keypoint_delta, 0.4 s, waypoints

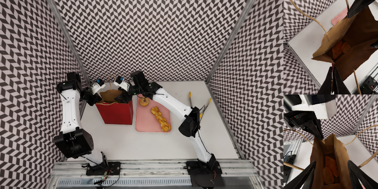R -153 594 486, -89 45 13, 16 2 99, 78. L -265 609 462, 37 83 42, 73 2 -69, 2. Camera 879, -1 78 63, 100 1 0

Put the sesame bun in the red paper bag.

R499494499498497501498494501 L500501499496501501502501495
